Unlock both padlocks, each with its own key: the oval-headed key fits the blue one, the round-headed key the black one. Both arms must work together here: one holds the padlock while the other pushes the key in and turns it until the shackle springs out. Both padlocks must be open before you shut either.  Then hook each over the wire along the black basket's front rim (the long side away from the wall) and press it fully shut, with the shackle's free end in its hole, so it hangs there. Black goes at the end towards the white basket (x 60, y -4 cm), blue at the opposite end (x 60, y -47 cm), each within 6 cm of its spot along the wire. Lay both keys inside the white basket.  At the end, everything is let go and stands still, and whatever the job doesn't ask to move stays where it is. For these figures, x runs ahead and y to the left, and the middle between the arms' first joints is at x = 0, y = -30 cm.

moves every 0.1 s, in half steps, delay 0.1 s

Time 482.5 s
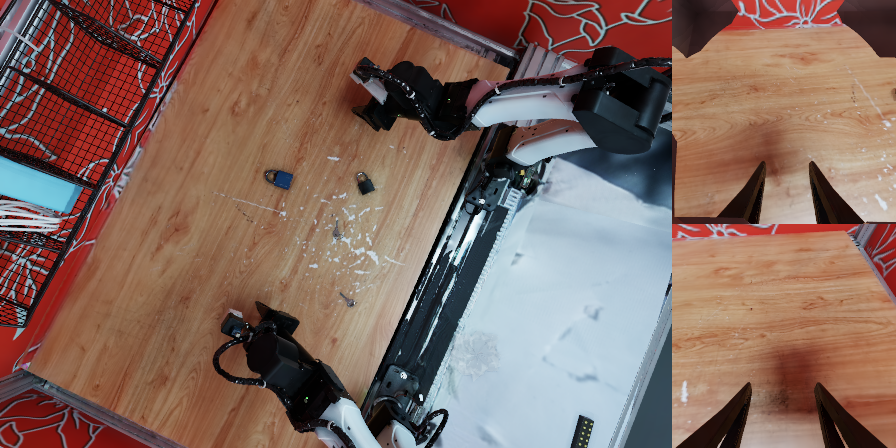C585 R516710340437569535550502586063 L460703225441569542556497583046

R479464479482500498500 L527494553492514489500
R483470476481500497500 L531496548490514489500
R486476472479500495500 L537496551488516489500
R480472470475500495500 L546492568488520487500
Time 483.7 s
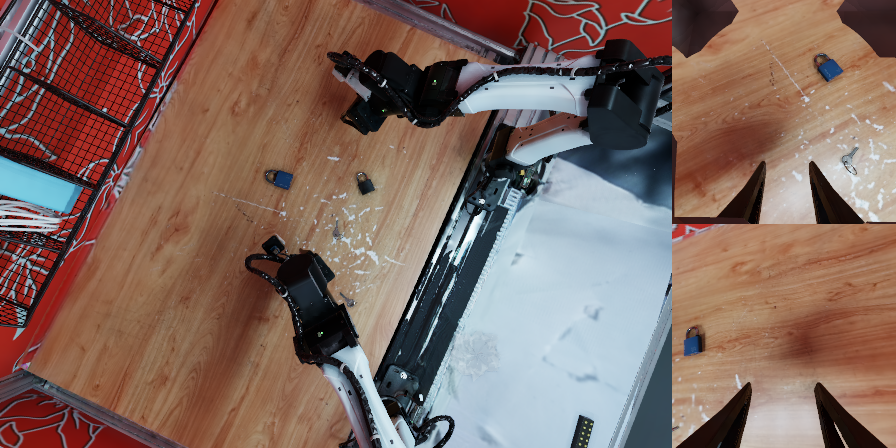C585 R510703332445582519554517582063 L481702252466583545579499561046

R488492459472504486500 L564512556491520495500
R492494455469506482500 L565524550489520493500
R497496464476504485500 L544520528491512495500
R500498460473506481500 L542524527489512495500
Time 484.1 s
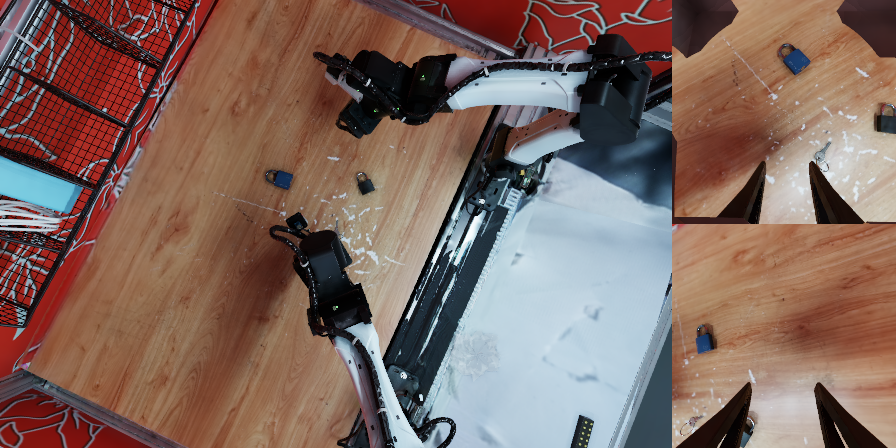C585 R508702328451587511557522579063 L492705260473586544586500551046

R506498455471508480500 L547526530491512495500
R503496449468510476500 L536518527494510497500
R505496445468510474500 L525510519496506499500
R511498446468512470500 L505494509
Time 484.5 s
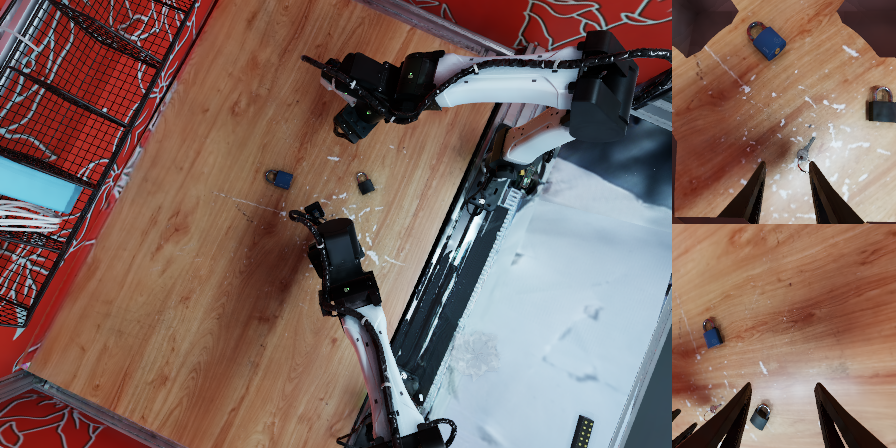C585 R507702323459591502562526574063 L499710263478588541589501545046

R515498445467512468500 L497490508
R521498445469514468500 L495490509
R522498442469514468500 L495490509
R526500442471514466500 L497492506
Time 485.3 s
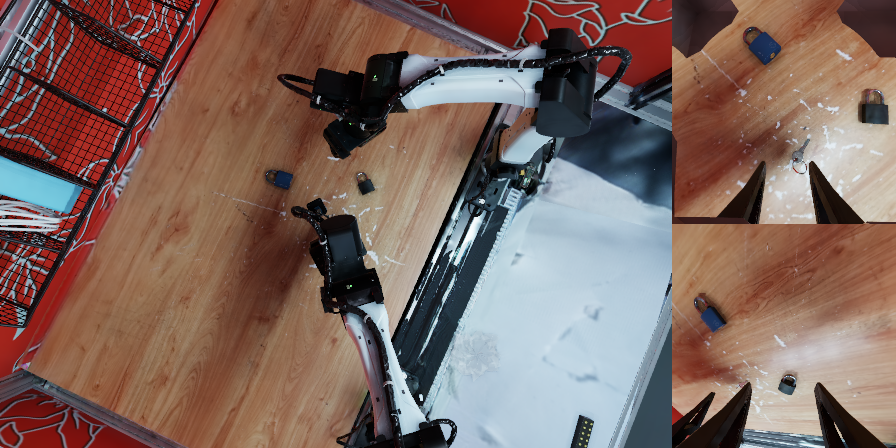C585 R509702309483597483577523559063 L499709264478588542589501545046

R522498469485510478500
R520498471487508482500
R521500473487508482500
R518500469487508480500
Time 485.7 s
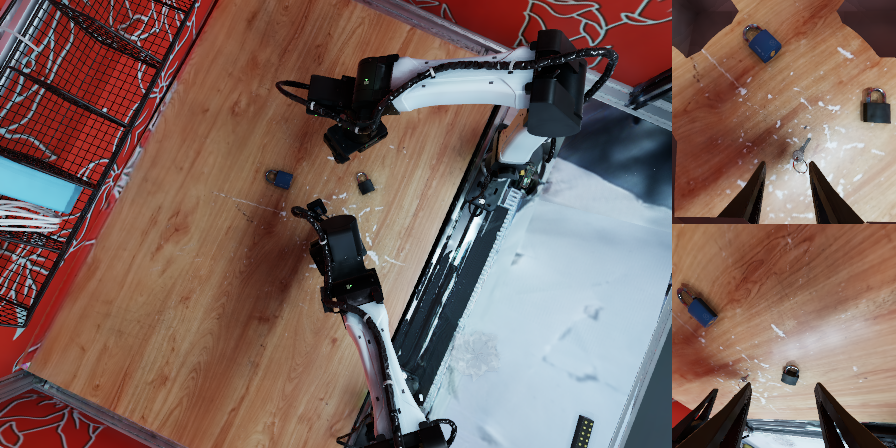C585 R510703307489597480581521555063 L499710264478588541589501545046

R516502470487508480500
R516500472487506482500
R515498478490504485500
R514496482492504487500
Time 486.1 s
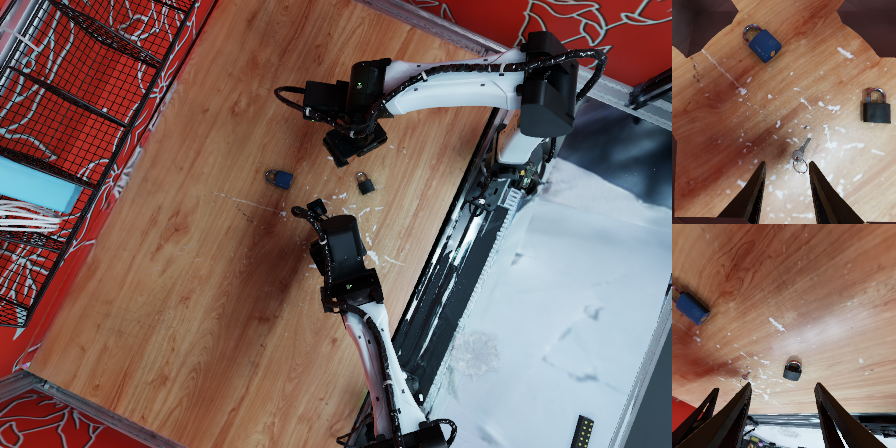C585 R511704304494597477583518552063 L499710264478588541589501545046

R512496484494502489500
R512496486495502491500
R512496486495500491500
R513496488495500491500
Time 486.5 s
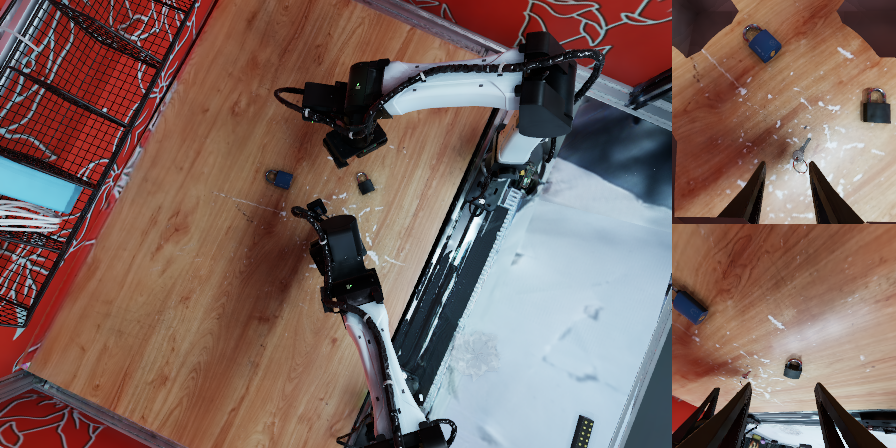C585 R511703304495597476584517551063 L499710264478588541589501545046

R509496489495500493500
R507498493495500495500
R505500495
hold
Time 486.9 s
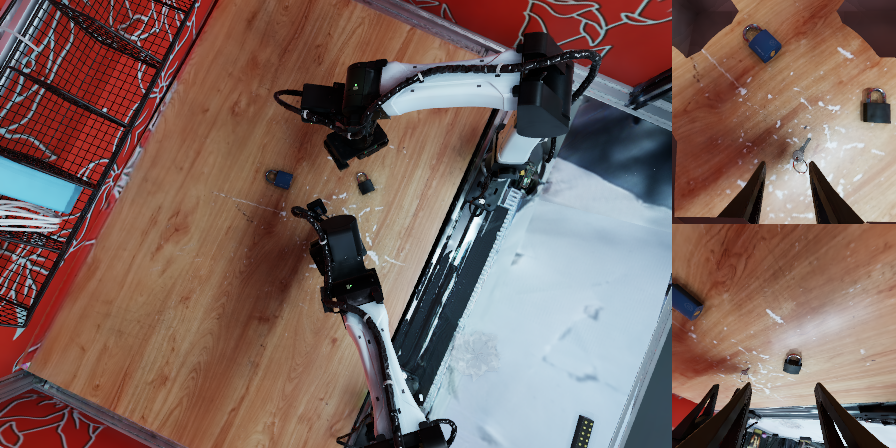C585 R512703302498597474585516551063 L499710264478588541589501545046

hold
hold
hold
L508510499491504495500
L516522498485508492500
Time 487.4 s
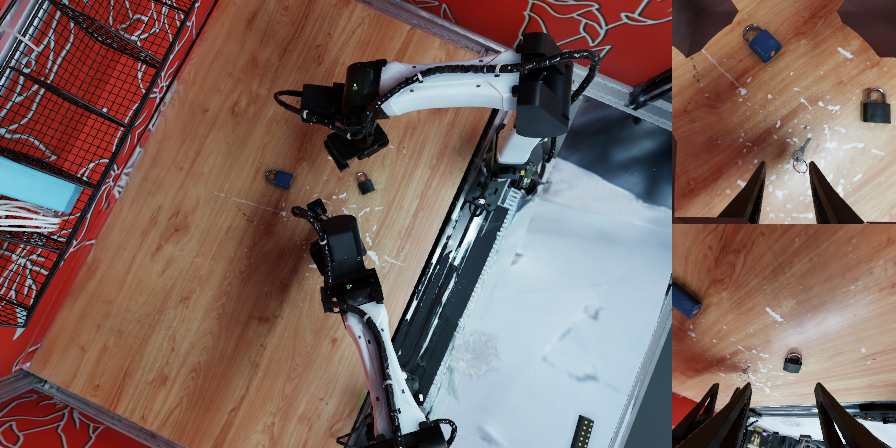C585 R512703302498596474585516551063 L499710264478589541589501545046

L521532503481510491500
L525536505481512491500
L525530503484510490500
L522526501489510491500
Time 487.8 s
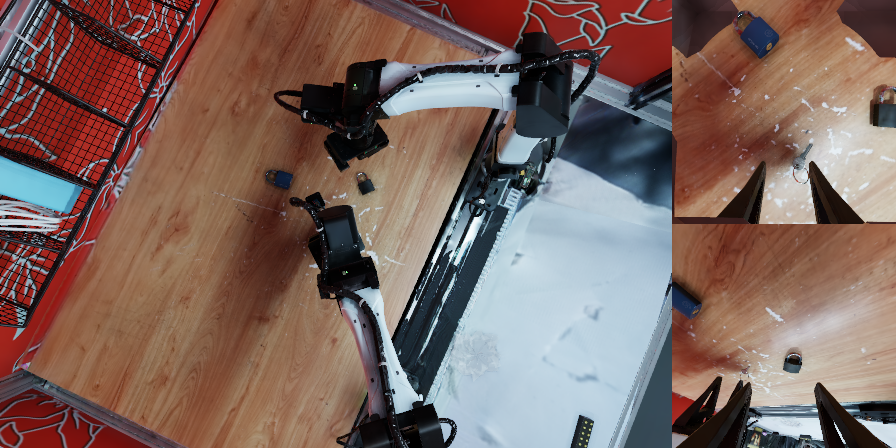C585 R512703302498596474585516551063 L499713266480592535590502544046

L522522499493508493500
L522518499495508495500
L520518497495508495500
L520518499497508494500
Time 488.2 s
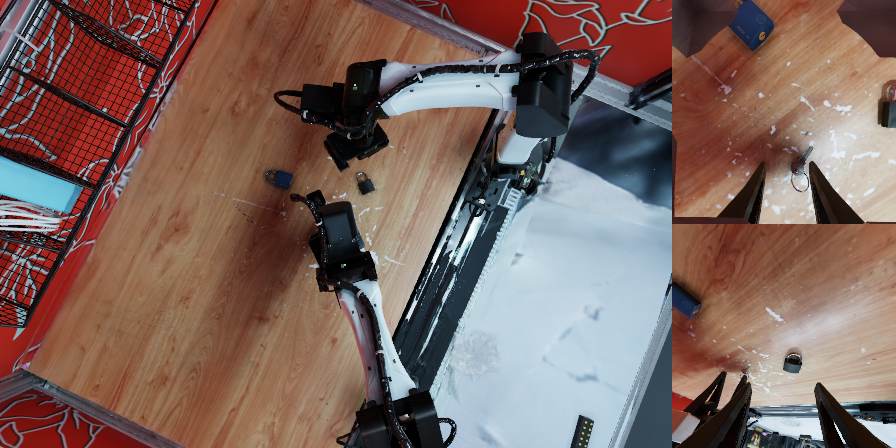C585 R512703302498596474585516551063 L499716266482593532590503543046

L518522498497506494500
L518526496497506494500
L518522496497506494500
L517520494497506494500
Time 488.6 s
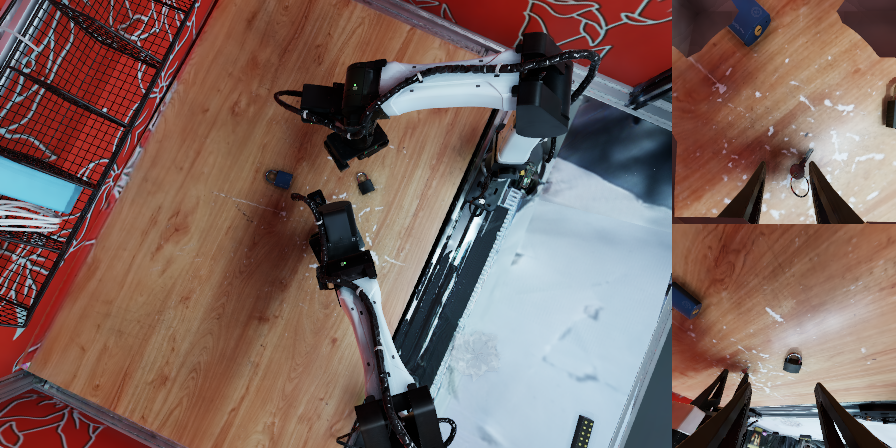C585 R512703302498596474585516551063 L500717267482593532590502543046

L517518492497506496500
L517516492497506496500
L519516491497506496500
L519518489495506495500
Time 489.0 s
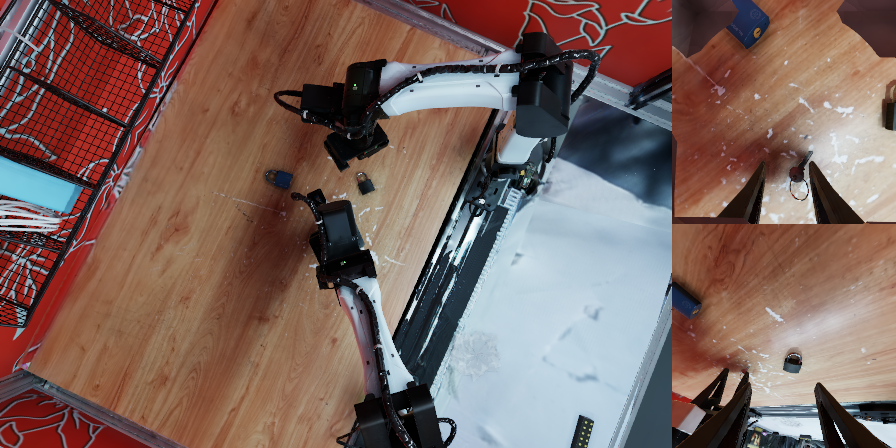C585 R512703302498596474585516551063 L500717267482593533591502542046

L517516490495504495500
L511510492
L507506493
L503504495
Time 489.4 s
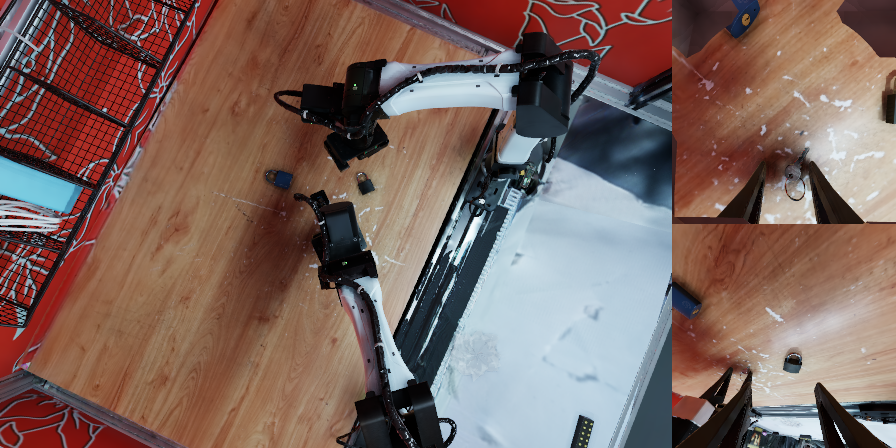C585 R512703302498596474585516551063 L501719266485594532591501541046

L501502496
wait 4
L500502498
L500502500
L500506500
L500508498
L500508498
L500508500
L500508498
L500508498
L500508498
L500508498
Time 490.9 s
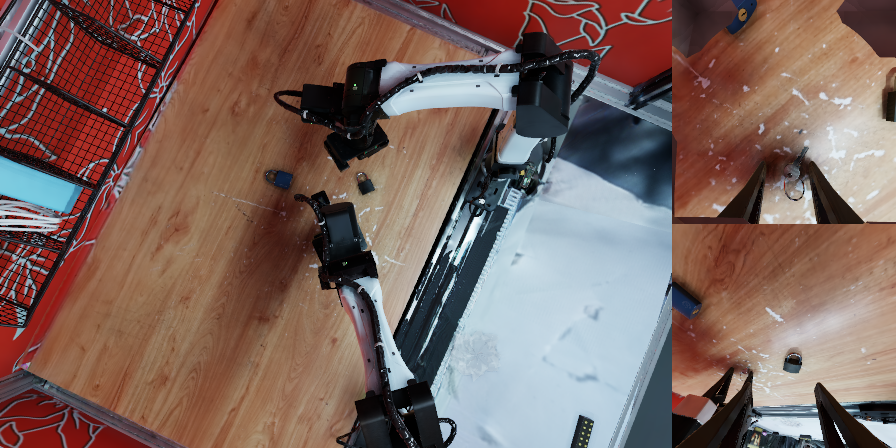C585 R512703302498596474585516551063 L502719266485594532591501541046

L499508496
L499508496
L503506495498500500487
L505504495498500500487
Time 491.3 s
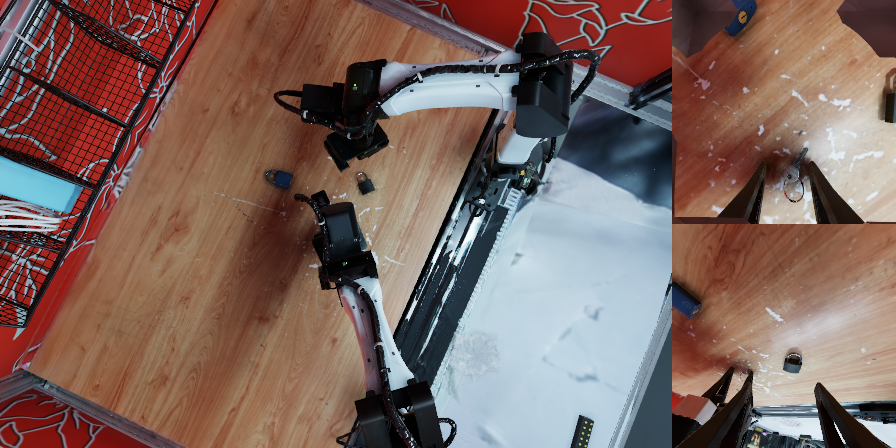C585 R512703302498596474585516551063 L502719267485593533591500540043

L508504497496500501478
L508502497496500501485
L507504495496500501492
L503504494
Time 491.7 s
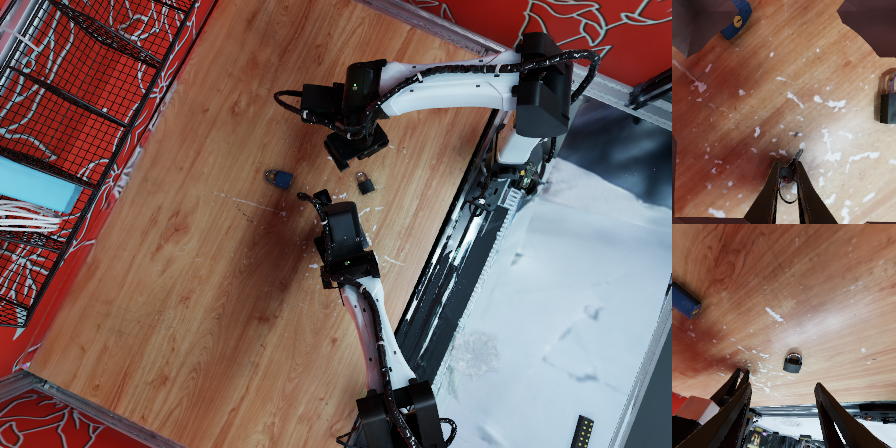C585 R512703302498596474585516551063 L502719267485593533592501540019

L503506492
L503508492
L503508492
L503508492
L503508492
L503508492
L503508492
L503508492
L503508492
L503508492
L499498506509498505500
L493490521523498509500
L496488515532498514500
L497486506536498515500
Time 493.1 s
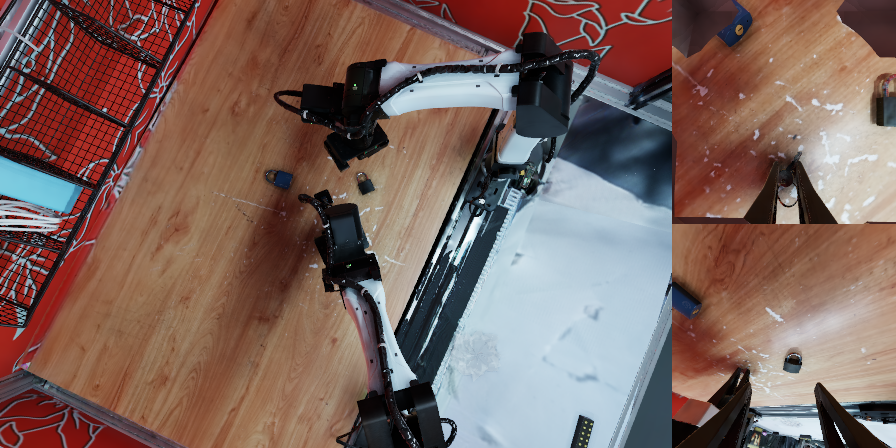C585 R512703302498596474585516551063 L502719268482590541592500539019

L498484502537498517500
L498484502536498515500
L498482502534498515500
L498482502534498513500
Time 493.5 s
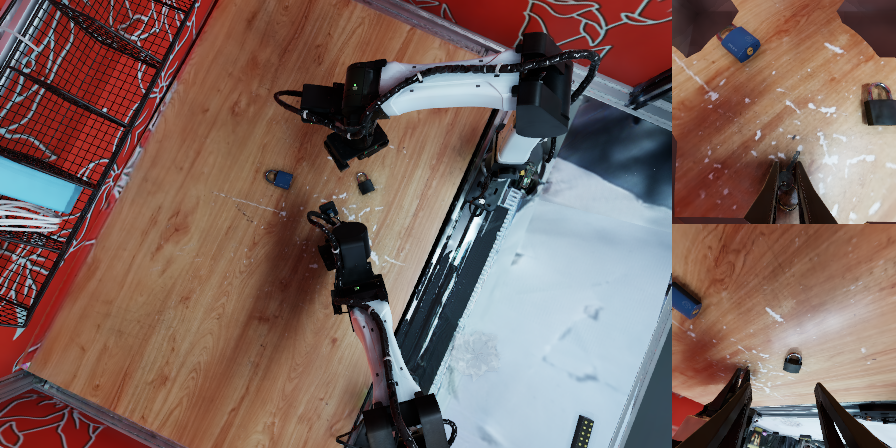C585 R512703302498596474585516551063 L502719268476580555592500540019

L498480502532498514500
L498478502534498513500
L500482498530498514500
L501488494528498514500
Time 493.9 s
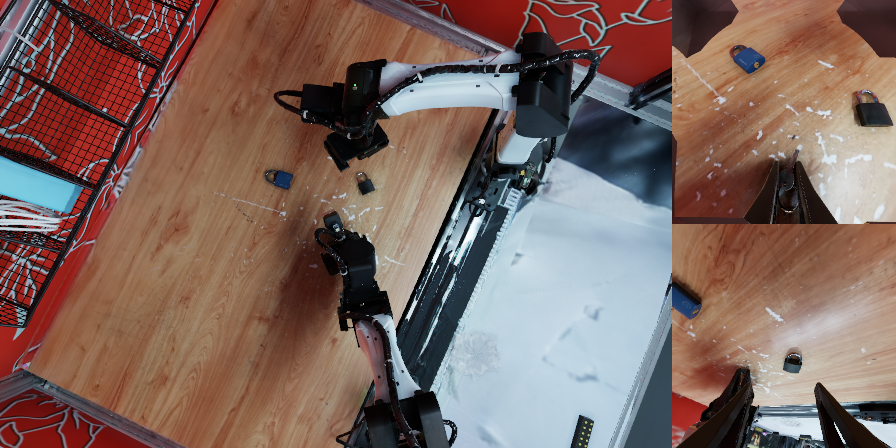C585 R512703302498596474585516551063 L503719268471568567592500540019

L501492494520498511482
L499498496513500508482
L500502498507500505486
L501508494503500504486
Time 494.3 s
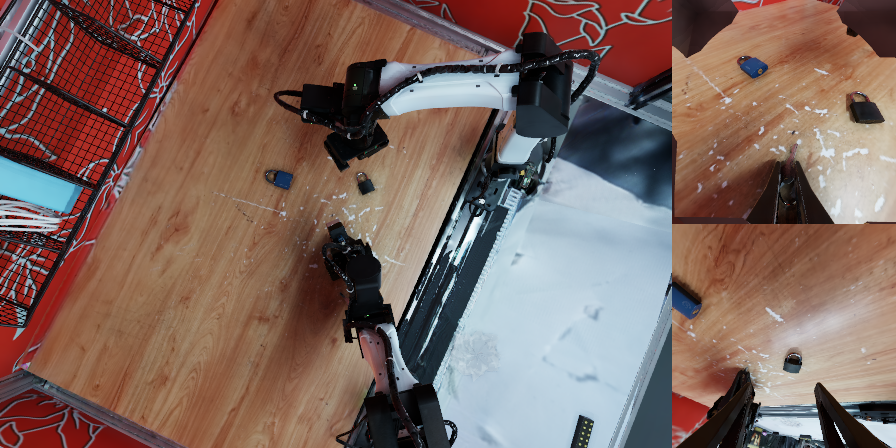C585 R512703302498596474585516551063 L503719266468559574591500540015

L501510492500500502486
L501510494
L501512494
L501512492494500501490
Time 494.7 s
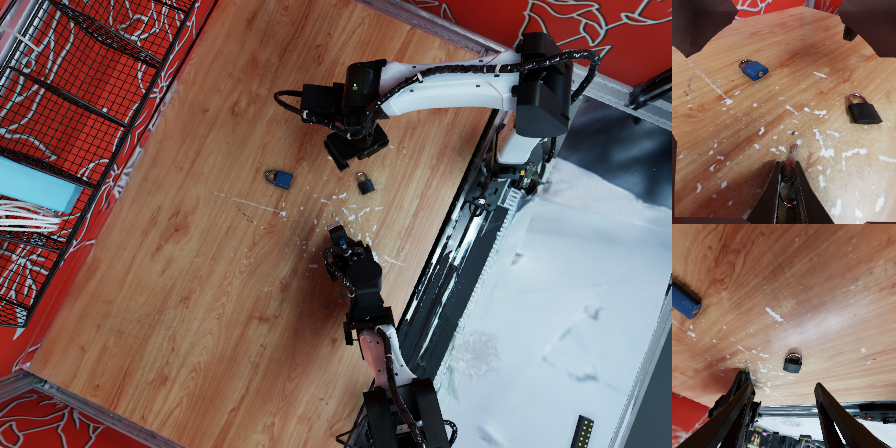C585 R512703302498596474585516551063 L503719266467556576591499540015

L501512492492500501490
L501512492492500501490
L501512492492500501490
L501512494492500501490
L501512494492500499490
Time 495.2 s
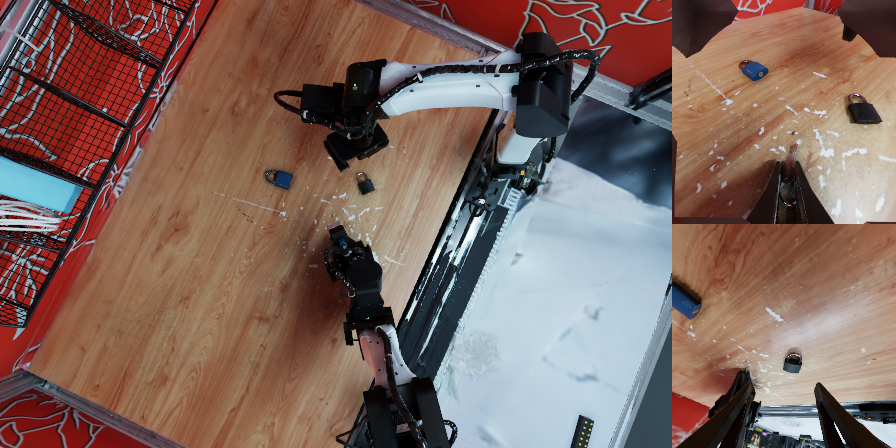C585 R512703302498596474585516551063 L503719266467556576592500540015

L501510494494500499490
L501510494494500499490
L499510494494500499490
L499510494494500499490
L501506490492498499490
L500500486490498497490
L494486485490490497490
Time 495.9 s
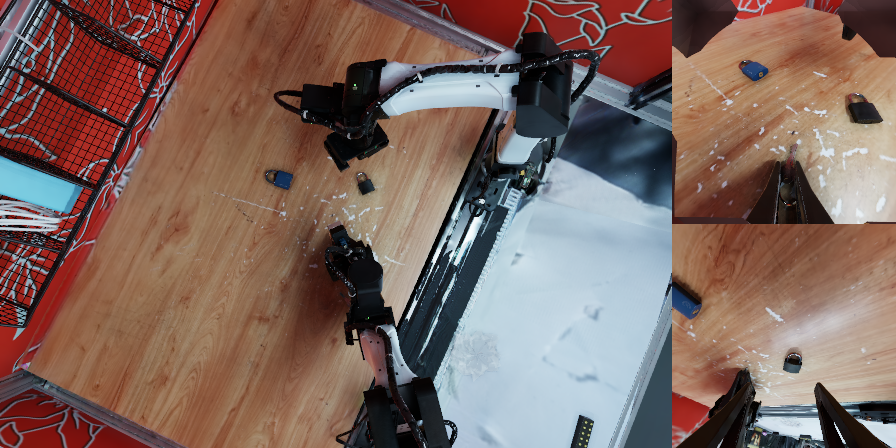C585 R512703302498596474585516551063 L503719266466557575591501540015

L488470484494484497490
L489464491498474498490
L488456502502466498490
L493452519508466499490
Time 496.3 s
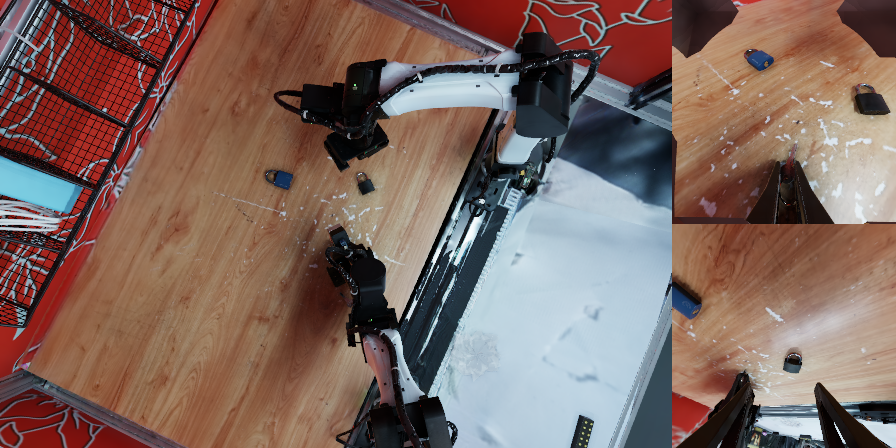C585 R512703302498596474585516551063 L504719262463563568589503545015

L494450529514468500490
L492454531520476499490
L489460534522480501490
L485466534524484501490
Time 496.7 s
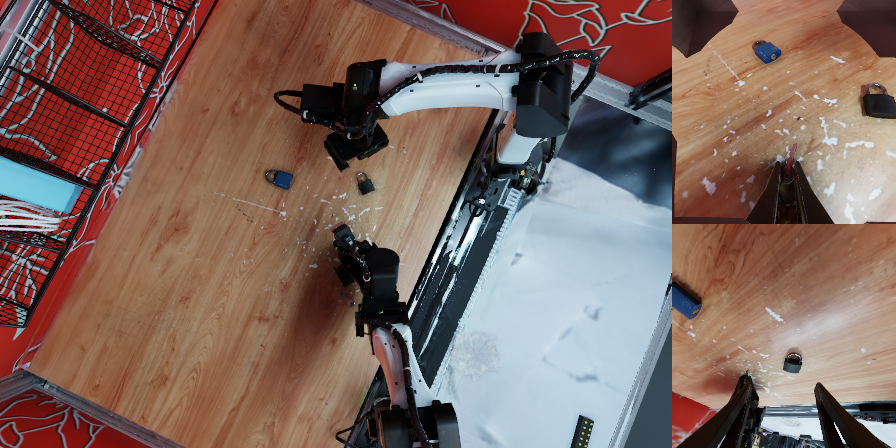C585 R512703302498596474585516551063 L505719262457566561584506554015

L487472534522488501490
L488474530522492501490
L490478528518494502490
L491484523516496500490
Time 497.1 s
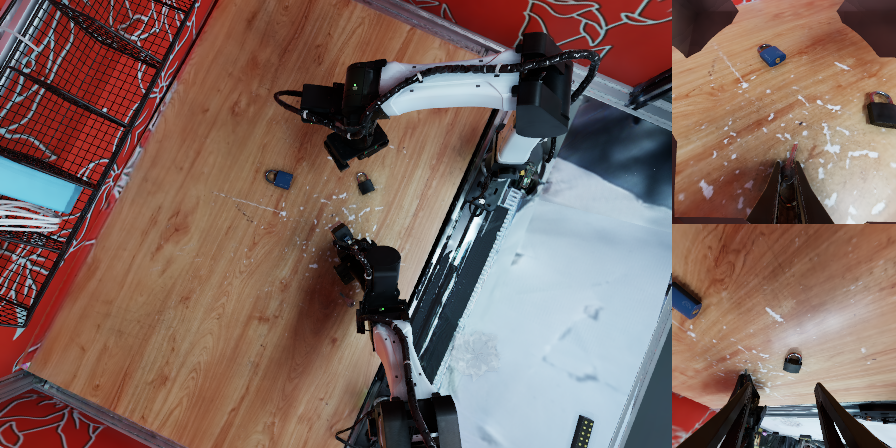C585 R512703302498596474585516551063 L505719263454564561582505557015

L493490519512496500490
L494494517512496498490
L494494513510496499490
L495494511508498499490
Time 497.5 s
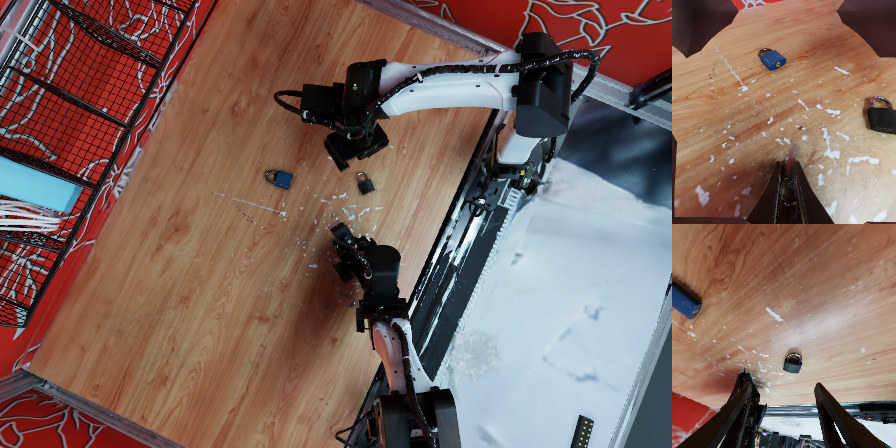C585 R512703302498596474585516551063 L504719264453562563581504558015

L497494510508498497490
L497494508506498497490
L497494508506498497490
L497494508506498497490
L497494508506498497490
L497494510506498499490
L497492508506498499530
L497492508506498499530
L499494506504500497524
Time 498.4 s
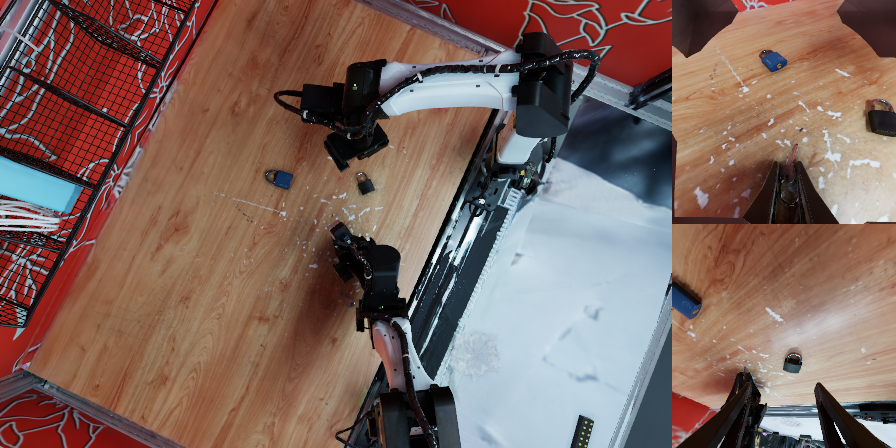C585 R512703302498596474585516551063 L504719265451561562581504559031

L501494506
L503496504499502496500
L506496499497502496500
L511504480483504490500
L517512463468506486500
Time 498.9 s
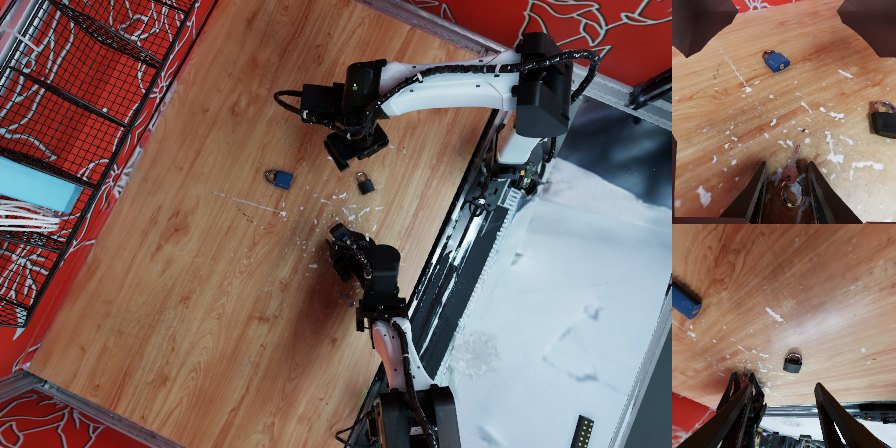C585 R512703302498596474585516551063 L503719264451562562580504560044

L515474476463506479500
L512436496462504475500
L505424509468502470500
L498416518476498469500
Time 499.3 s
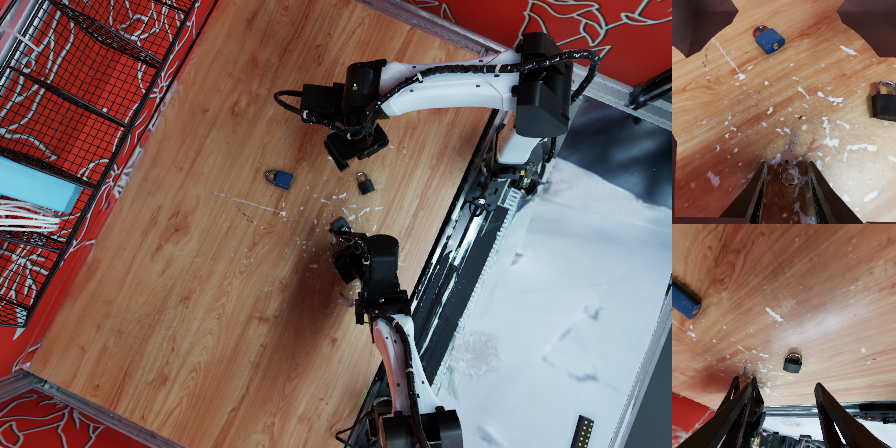C585 R512703302498596474585516551063 L506717263459577550583507556044

L495444511484496474500
L495470505487494480500
L494492503490494483500
L493494509496494488500
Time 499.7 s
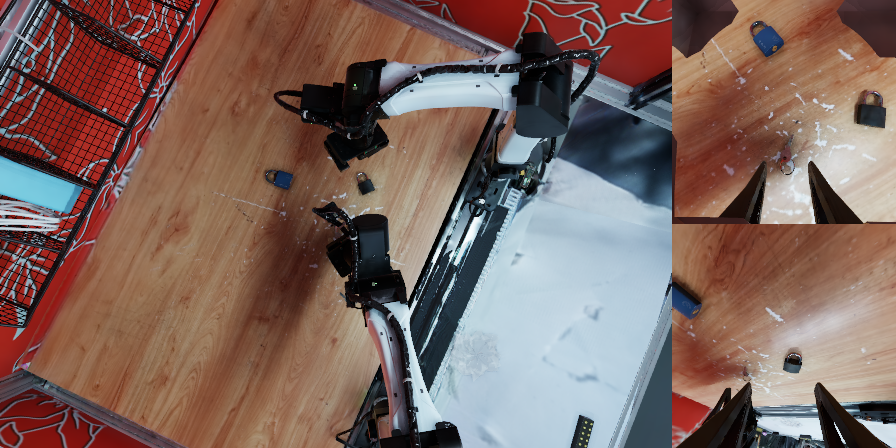C585 R512703302498596474585516551063 L505711263469587538583505556044

L491478519505494493500
L490464528514496498500
L489458536518496500500
L489460536520496501500
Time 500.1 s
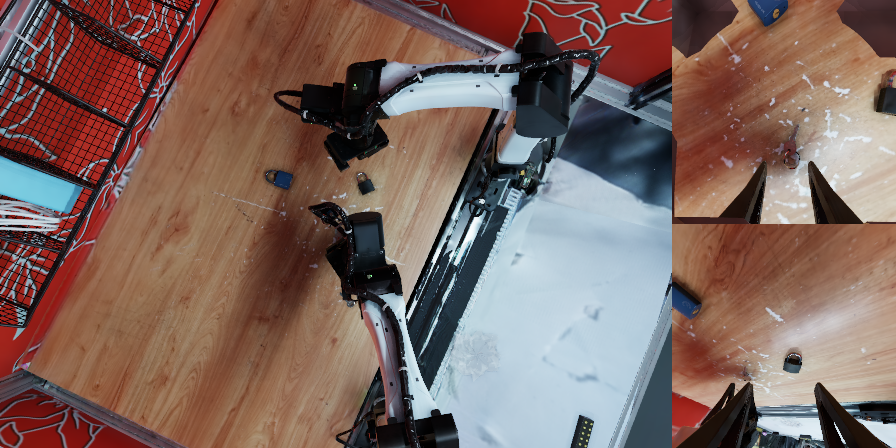C585 R512703302498596474585516551063 L506714261473591530582506556044

L487460536520496501500
L489462534519496503500
L492468527516498502500
L495474521512498502500
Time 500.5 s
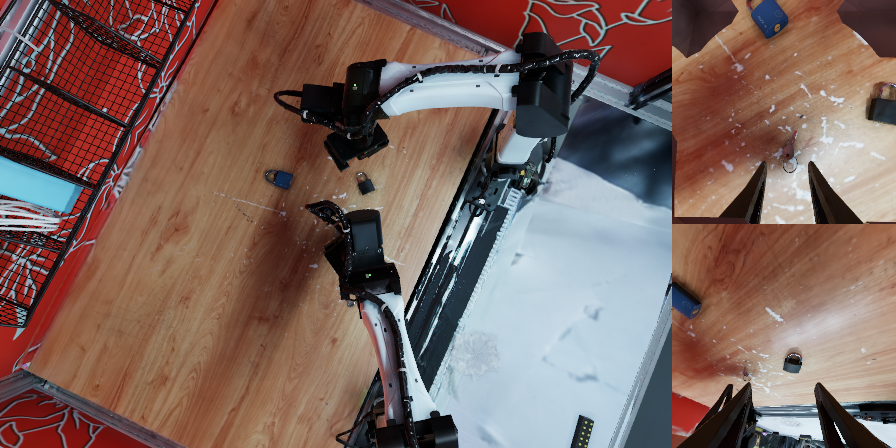C585 R512703302498596474585516551063 L505712263473590533582503558044

L497482510508500501500
L497486506
L499490504
L500494502
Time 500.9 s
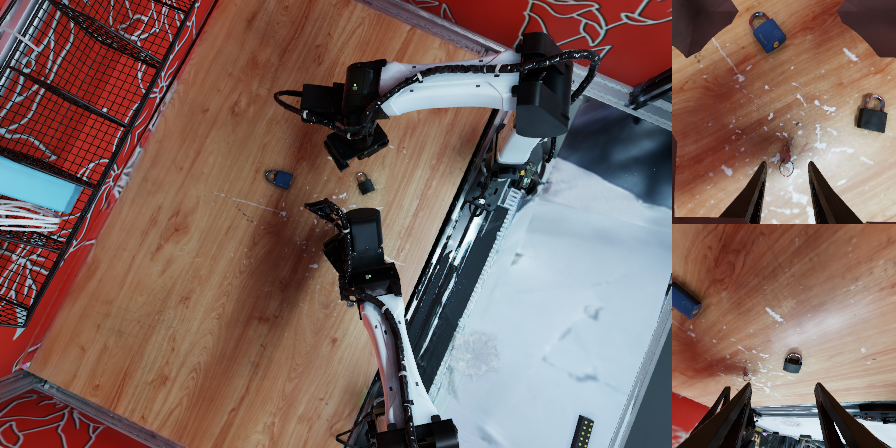C585 R512703302498596474585516551063 L504710265472589537581501558044

hold
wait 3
L498494512513500504491
L494486527527498508491
L493490523538498511494
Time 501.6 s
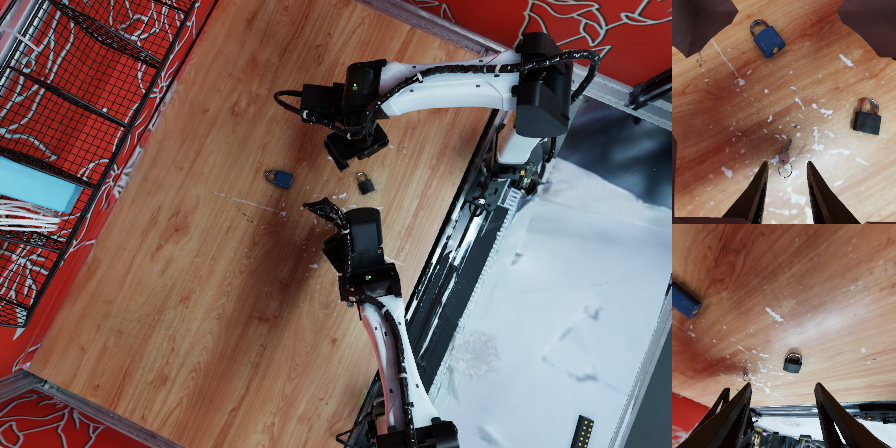C585 R512703302498596474585516551063 L504708267471587540581500558038

L497504508538498513500
L498512500538496515500
L496510503542496514500
L495504505545494516500
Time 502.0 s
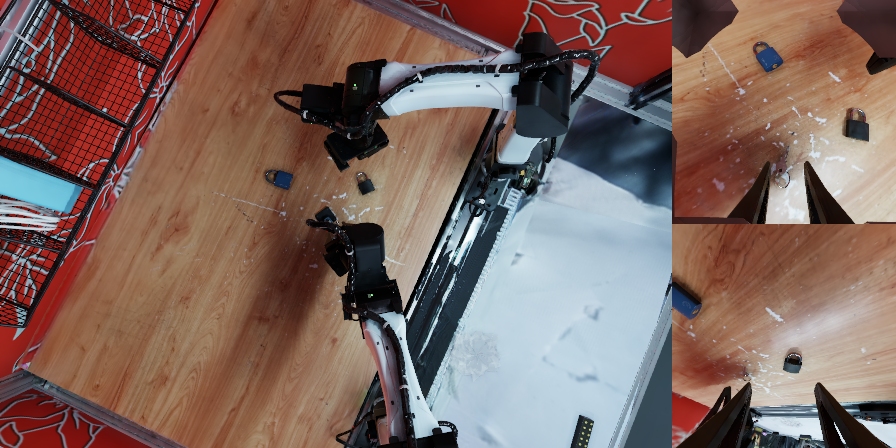C585 R512703302498596474585516551063 L504709267468578554581493558035

L497502505545496516500
L499502504540496515500
L500504500536496513500
L500510500528496510500
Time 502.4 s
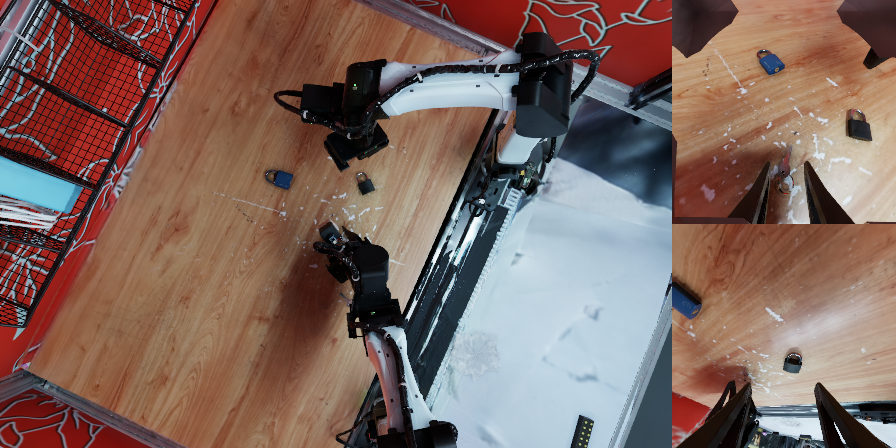C585 R512703302498596474585516551063 L504712265464566566581488557035

L499520496519496507500
L499526494511496507500
L501530492505498503500
L501532492
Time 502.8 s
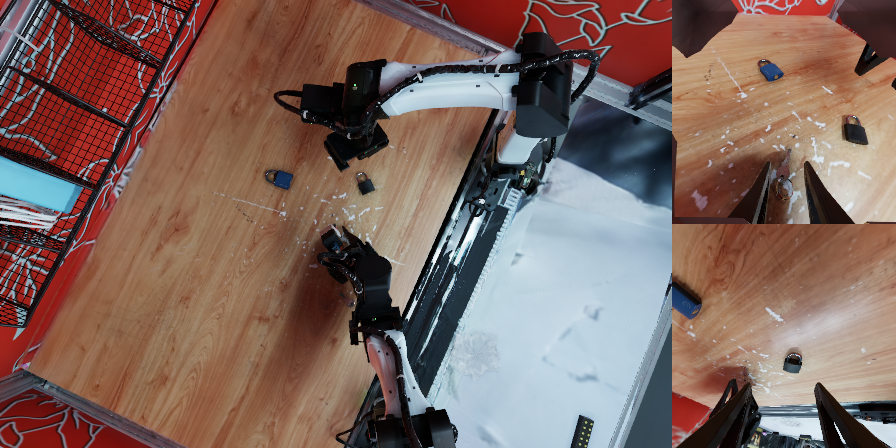C585 R512703302498596474585516551063 L504713265461558572581484556035

L501532490
L502538486
L504540483
L504542483494498501500
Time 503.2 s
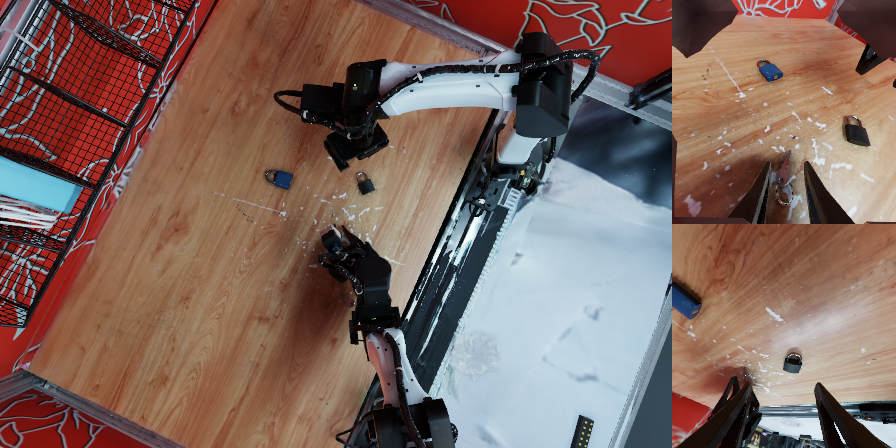C585 R512703302498596474585516551063 L504715266461557573581484556035

L502538484494498501500
L502532484494498503500
L502526484
L502526484494498503500
